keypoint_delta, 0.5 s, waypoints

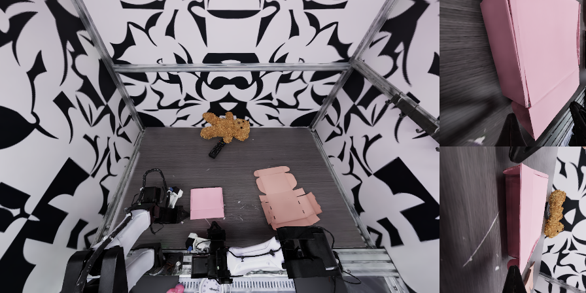R -20 750 178, -15 48 86, -1 -87 49, 0. L -143 768 221, 65 74 20, 76 -63 -14, 0. Camera 802, 0 78 62, 100 0 0

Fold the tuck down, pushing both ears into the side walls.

R486484518474519479466521481 L500500500500500500500500500
